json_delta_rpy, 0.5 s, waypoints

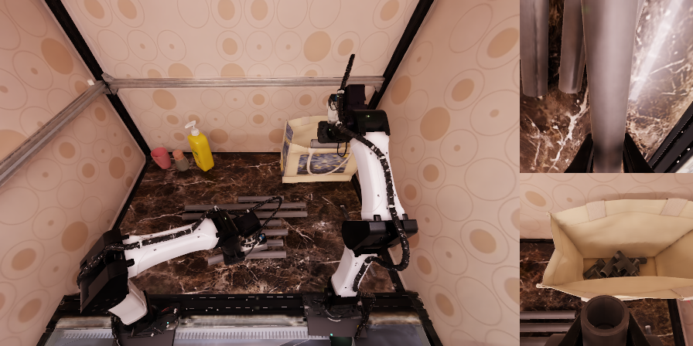R 465 -316 365, 70 -3 -71, -4 -100 0, 33. L 168 22 79, 5 -2 -100, -98 -22 -5, 26. Camera -55 -51 795, 64 -4 -77, -6 -100 1

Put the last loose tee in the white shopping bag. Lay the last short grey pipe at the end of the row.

{"right": {"position": {"x": 91.7, "y": -16.8, "z": -4.1}, "rotation": {"roll": -0.6, "pitch": -10.4, "yaw": -0.8}, "grip": 0.00}, "left": {"position": {"x": -29.3, "y": -86.7, "z": -3.5}, "rotation": {"roll": -3.8, "pitch": 0.3, "yaw": -11.9}, "grip": 0.00}}
